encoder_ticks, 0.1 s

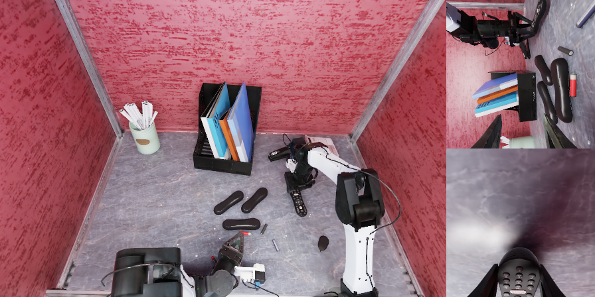R joints 11 127 98 -61 -1 2, 415 -226 32, -1 0 -100, 15 -99 0, 45. L joints -82 98 14 71 -54 79, 178 16 113, 88 -46 -13, -11 6 -99, 50. Camera -111 81 910, 65 -1 -76, -1 -100 1
2169,3493,3166,1349,2035,2071,45,1115,3168,2207,2859,1438,2952,50

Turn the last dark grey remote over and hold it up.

2225,3442,3228,1225,2018,2227,0,1115,3168,2207,2859,1438,2952,49
